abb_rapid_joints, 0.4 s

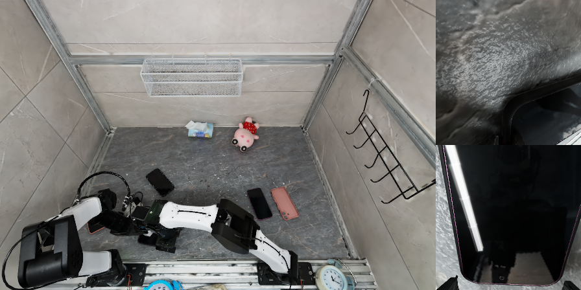R joints 75 131 107 -68 0 -7, 118 113 29, -1 -3 -100, 99 -16 -1, 74. L joints 14 78 31 -55 28 26, 147 261 16, -8 -50 -86, -13 -85 51, 13. Camera -117 -57 888, 64 -1 -77, -1 -100 0
T_ROB_R: MoveAbsJ [74.7,131.3,107.1,-68.2,0.3,-6.6], vmax, fine, tool0;
T_ROB_R: g_MoveTo 73.5;
T_ROB_L: MoveAbsJ [14.0,78.4,31.1,-54.9,28.2,25.6], vmax, fine, tool0;
T_ROB_L: g_MoveTo 13.1;

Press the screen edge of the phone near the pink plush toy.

T_ROB_R: MoveAbsJ [74.6,130.7,107.0,-67.7,0.3,-6.7], vmax, fine, tool0;
T_ROB_R: g_MoveTo 72.8;
T_ROB_L: MoveAbsJ [13.6,79.8,28.9,-50.2,24.3,26.5], vmax, fine, tool0;
T_ROB_L: g_MoveTo 13.2;
